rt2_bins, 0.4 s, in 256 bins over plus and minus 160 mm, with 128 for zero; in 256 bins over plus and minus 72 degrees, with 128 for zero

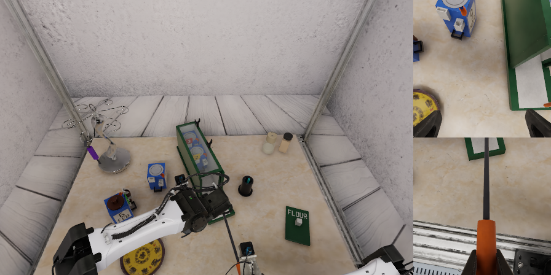R 58 -115 167, 55 9 -83, 13 -99 -2, 20. L 273 47 163, 58 20 -79, 33 -94 1, 94. Camera -75 5 863, 69 -4 -72, -4 -100 2

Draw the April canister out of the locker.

0 135 131 123 130 124 130 255 128 128 128 128 128 128 1
